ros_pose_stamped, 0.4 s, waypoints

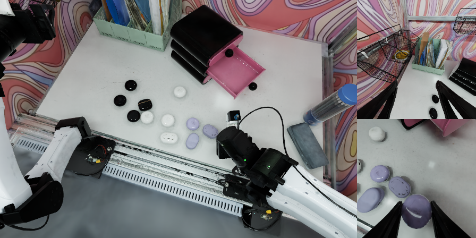R 145 -173 54, 57 24 -78, 37 -93 -1, 50. L 198 362 387, 93 23 -27, 24 -97 0, 71. Camera -96 -66 696, 38 10 -92, 28 -96 0
right_pose: {position: {x: 0.1451, y: -0.1729, z: 0.0538}, orientation: {x: -0.927, y: -0.176, z: -0.323, w: 0.068}}
right_gripper: {position: 0.0505}
left_pose: {position: {x: 0.1981, y: 0.3623, z: 0.3868}, orientation: {x: -0.792, y: -0.099, z: -0.598, w: 0.072}}
left_gripper: {position: 0.0714}

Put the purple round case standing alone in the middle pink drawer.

right_pose: {position: {x: 0.1698, y: -0.1667, z: 0.1552}, orientation: {x: -0.930, y: -0.188, z: -0.310, w: 0.064}}
right_gripper: {position: 0.0263}
left_pose: {position: {x: 0.1975, y: 0.3627, z: 0.3865}, orientation: {x: -0.791, y: -0.095, z: -0.600, w: 0.075}}
left_gripper: {position: 0.0717}
